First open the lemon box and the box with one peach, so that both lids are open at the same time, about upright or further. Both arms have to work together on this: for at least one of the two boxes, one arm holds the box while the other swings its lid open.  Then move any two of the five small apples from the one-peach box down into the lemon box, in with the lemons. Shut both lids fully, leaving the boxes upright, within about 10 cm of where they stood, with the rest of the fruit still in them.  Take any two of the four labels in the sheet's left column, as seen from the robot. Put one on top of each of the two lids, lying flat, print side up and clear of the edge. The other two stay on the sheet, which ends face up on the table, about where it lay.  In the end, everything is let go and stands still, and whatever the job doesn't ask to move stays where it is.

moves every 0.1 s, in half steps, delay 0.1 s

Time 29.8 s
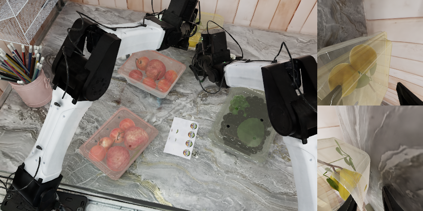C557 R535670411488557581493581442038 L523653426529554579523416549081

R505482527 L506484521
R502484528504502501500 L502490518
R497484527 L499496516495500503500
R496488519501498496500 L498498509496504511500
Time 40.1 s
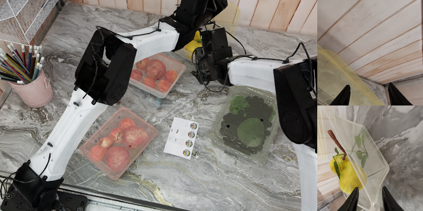C557 R535667400490568572511573433038 L546635436553515583555419480056

L497490515512504498500
L494486509508504498500
L493482507505502497500
L493484505505502497500
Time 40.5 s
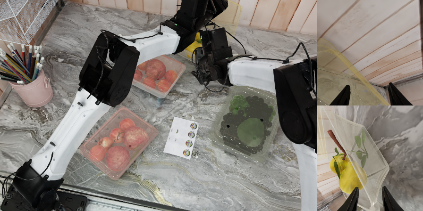C557 R535667400490568572511573433038 L546635438554511584554420476056

L495488505
L495492505
L496496503
hold
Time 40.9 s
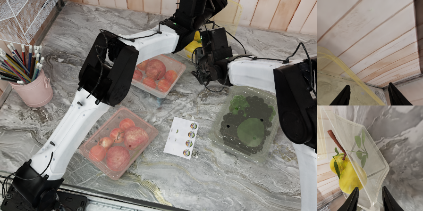C557 R535667400490568572511573433038 L546634439554509584553419474056

hold
hold
hold
L478498480
L456494462
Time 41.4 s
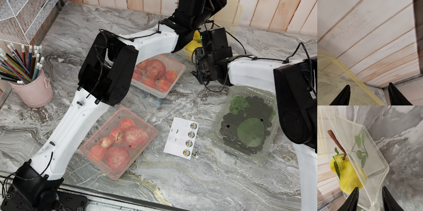C557 R535667400490568572511573433038 L545634439554508583553419473056

R500490500 L428486447
R500478500 L412466446
R500466500 L384468452500502502500
R500456500 L365470456503506505500
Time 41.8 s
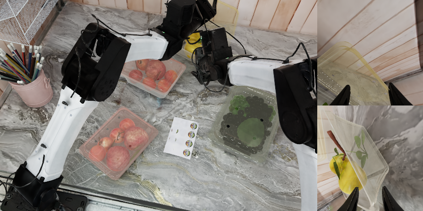C557 R535668399490569572511573432038 L533638430555513582555420476056

R502440489 L363478446498532529500
R502426481 L373480436494558550500
R503412475 L388488420489580567500
R504410471 L398514400481592579500
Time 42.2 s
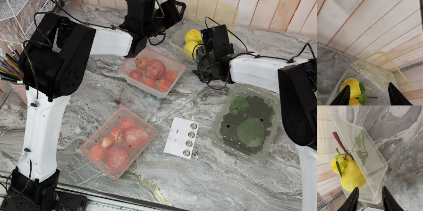C557 R536664398490571570512571430038 L511637426561525575564428472056

R503404465 L403550381471600587500
R502396459 L403570371463602593500
R487402458502488491500 L392576358460604594500
R475412458504474479500 L378590351454604599500
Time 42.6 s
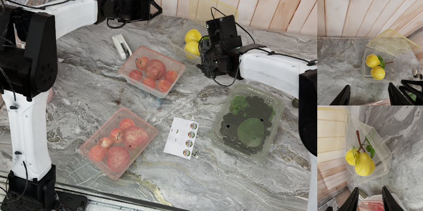C557 R536650392489569571512572432038 L493635419569557545572457445056

R460442463504450460507 L404596364454582578500
R449460471506432446507 L423588379454560558500
R440468477508418439509 L447564396463538538500
R433470479512410436505 L472536420471520520500
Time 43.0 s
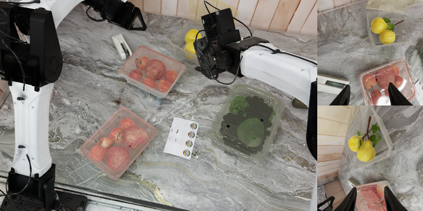C557 R531647387487572568538567436046 L483643410559579520564470429056

R426480478509406435507 L485520446480510512500
R426494476507404431505 L492512461485506507500
R426504476506402429507 L493510467487502507500
R429512473504402430505 L495508475489500504500
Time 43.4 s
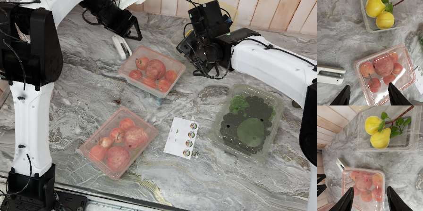C557 R521643385480574564578552465055 L481646405555583511561469427056

R451514477502428449500 L496504480491500504500
R472508483500454467500 L497502486494500501500
R490504490499476484500 L498500492
R493498497500486492500
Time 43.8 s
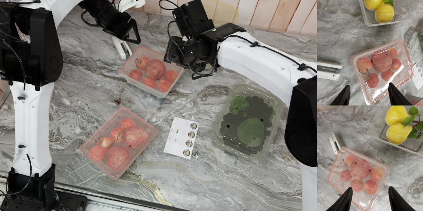C557 R515644382479579557595530494058 L480647402554584507561467428056

R491494504502490498500
R489492506502494500500
R489494504
R492496502 L502496502
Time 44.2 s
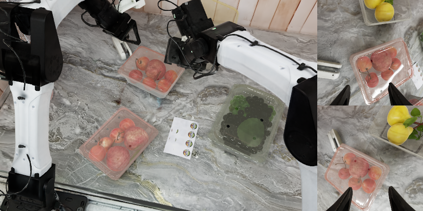C557 R515644382478580557596528498058 L480647402554584507561467428056

R496502499 L502496502
R496502499 L502496502
L500496502
L501494504
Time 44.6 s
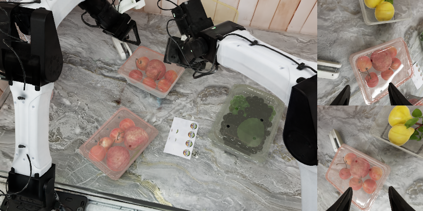C557 R514644382478580556596528498058 L480648402554584507561467428056

L501494504
L502494502
L502494502
L502494502
L500494502
L500494500
